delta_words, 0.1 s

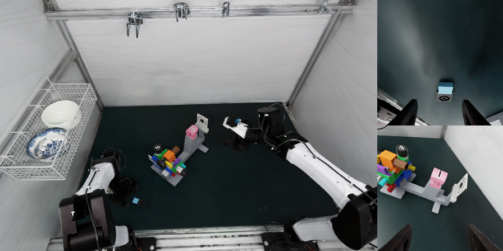R 153 628 480, -71 52 47, 38 -28 88, 71. L -247 830 296, 19 98 -9, 30 3 95, 60. Camera 875, 0 77 64, 100 1 0

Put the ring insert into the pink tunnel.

R right 0 tipaway 0 open 1 L right 1 down 11 away 7 tipaway 1 cw 1 close 1
